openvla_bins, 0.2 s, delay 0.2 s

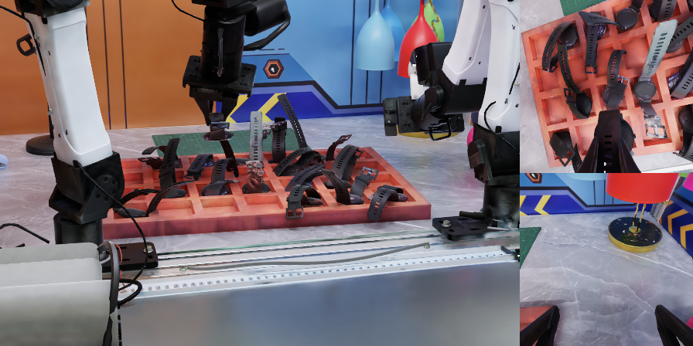R 290 -97 1590, -5 10 99, 100 -6 6, 96. L -67 -84 1317, -10 72 69, 99 16 -2, 19. Camera 471, 0 -95 -30

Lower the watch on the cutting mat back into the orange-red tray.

128 128 128 128 128 128 255 128 141 125 128 124 129 39
